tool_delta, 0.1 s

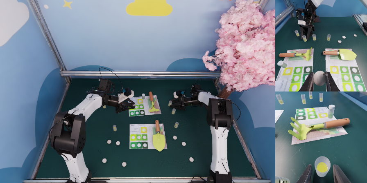R 243 876 634, -90 41 13, 14 -2 99, 37. L -18 716 504, 90 43 8, 8 1 -100, 22. Camera 895, 1 76 65, 100 -1 0

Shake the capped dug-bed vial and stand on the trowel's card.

R497499501500499500501 L500500500500500500487
